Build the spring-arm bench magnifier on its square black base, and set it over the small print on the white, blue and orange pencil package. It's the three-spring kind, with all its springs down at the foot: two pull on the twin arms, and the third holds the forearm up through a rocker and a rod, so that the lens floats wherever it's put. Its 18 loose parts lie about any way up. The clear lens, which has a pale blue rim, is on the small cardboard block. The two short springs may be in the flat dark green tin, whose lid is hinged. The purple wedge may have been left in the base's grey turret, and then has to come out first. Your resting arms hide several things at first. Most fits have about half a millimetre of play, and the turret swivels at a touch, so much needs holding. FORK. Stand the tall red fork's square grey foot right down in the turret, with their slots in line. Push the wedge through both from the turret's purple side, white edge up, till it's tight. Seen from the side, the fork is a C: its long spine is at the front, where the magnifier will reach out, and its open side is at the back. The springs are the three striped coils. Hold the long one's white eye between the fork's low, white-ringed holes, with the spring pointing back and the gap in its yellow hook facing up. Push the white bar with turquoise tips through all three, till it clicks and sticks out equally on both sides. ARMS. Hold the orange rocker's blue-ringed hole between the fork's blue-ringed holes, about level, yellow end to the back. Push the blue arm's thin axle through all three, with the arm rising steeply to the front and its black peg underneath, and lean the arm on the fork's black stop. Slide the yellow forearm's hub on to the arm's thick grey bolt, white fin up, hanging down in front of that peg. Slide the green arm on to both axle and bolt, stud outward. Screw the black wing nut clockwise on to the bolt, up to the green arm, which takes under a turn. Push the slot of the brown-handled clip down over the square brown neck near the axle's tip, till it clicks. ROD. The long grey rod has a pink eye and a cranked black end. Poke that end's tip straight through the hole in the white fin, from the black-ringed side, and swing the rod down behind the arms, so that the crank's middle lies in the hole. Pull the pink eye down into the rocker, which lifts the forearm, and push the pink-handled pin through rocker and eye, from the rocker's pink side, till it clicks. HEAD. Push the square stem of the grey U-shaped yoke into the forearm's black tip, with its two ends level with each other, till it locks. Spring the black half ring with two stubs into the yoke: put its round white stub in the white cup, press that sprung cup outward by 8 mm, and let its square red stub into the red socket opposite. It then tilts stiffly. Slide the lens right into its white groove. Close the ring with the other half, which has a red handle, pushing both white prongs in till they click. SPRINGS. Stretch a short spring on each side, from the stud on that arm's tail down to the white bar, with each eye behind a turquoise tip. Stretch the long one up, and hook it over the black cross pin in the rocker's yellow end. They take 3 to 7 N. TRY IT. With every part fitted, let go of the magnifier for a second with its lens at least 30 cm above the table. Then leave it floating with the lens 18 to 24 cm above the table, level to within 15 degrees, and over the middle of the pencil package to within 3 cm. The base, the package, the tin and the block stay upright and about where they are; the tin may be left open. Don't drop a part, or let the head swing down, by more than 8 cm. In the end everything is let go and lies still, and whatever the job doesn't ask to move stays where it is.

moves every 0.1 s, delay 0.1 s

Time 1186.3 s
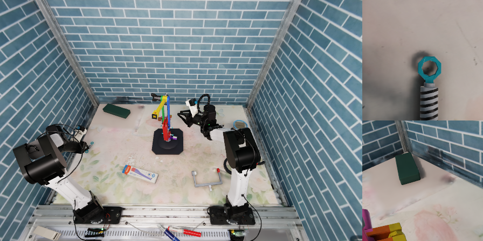C550 R499670406417514553555517582023 L362710375507588547599500485031

R499491472518508491500 L507519515502502498500
R501490473518507491500 L507515513502502498500
R502491474518508491500 L506510511502502499500
R504492474518508491500 L504505509503502499500
R505493473517508491500 L503504509503502499500
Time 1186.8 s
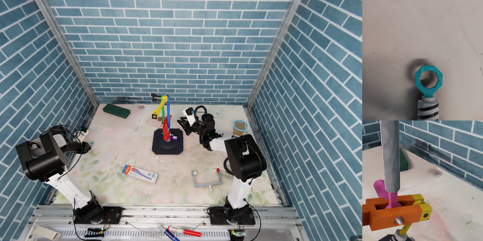C550 R499673397423516562563498578023 L362715376508588547599499486031

R508492474519509491500 L504505508502502499500
R511491475521510490500 L504505508502502499500
R514492471522511488500 L504504507
R515493469521510488500 L504502506
R514491472519509489500 L502500504
